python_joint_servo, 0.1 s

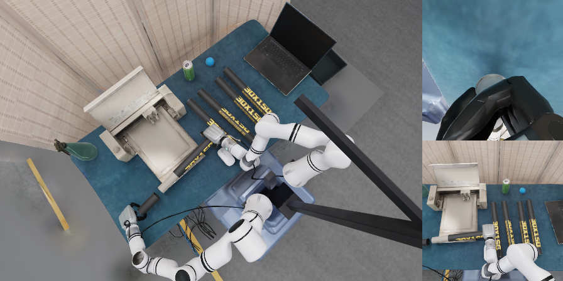R joints 101 -115 11 -83 20 84 -34, 379 50 64, -3 51 -86, 100 9 2, 64, tips -28 87 126, -37 141 139, -36 83 85, -46 84 66, -63 80 59. L joints -2 -84 -78 -39 41 -40 69, 325 547 62, -12 -52 -85, 97 11 -21, 47, tips 7 91 121, 21 130 144, 23 80 81, 36 84 68, 53 80 60. Camera 188 199 1258, 15 -13 -98, -65 -76 0
right.servo_j([1.757, -1.999, 0.186, -1.447, 0.349, 1.474, -0.590])
right.gripper.move(0.064)
right.move_thumb(-0.028, 0.087, 0.126)
right.move_index(-0.037, 0.141, 0.139)
right.move_middle(-0.036, 0.083, 0.085)
right.move_ring(-0.046, 0.084, 0.066)
right.move_little(-0.063, 0.080, 0.059)
left.servo_j([-0.042, -1.462, -1.356, -0.672, 0.710, -0.690, 1.200])
left.gripper.move(0.047)
left.move_thumb(0.007, 0.091, 0.121)
left.move_index(0.021, 0.130, 0.144)
left.move_middle(0.023, 0.080, 0.081)
left.move_ring(0.036, 0.084, 0.068)
left.move_little(0.053, 0.080, 0.060)

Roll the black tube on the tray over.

right.servo_j([1.821, -2.123, 0.187, -1.319, 0.350, 1.550, -0.606])
right.gripper.move(0.067)
right.move_thumb(-0.028, 0.087, 0.125)
left.gripper.move(0.024)
